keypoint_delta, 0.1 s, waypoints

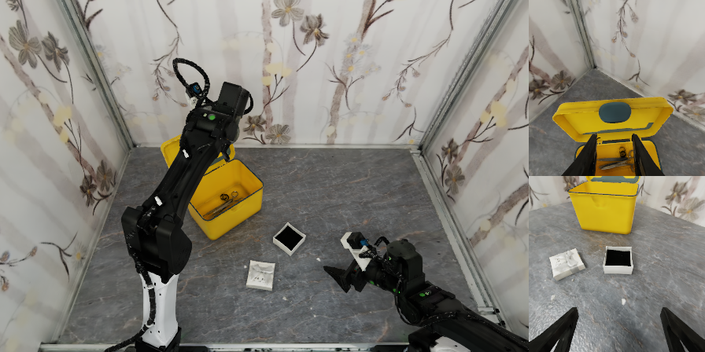R 207 775 367, -69 44 58, 64 1 77, 88. L -161 560 635, -46 57 68, 82 -3 57, 36. Camera 879, 1 77 64, 100 -1 0

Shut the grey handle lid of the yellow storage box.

R500501499502498505496497498 L497502501506499504498501500
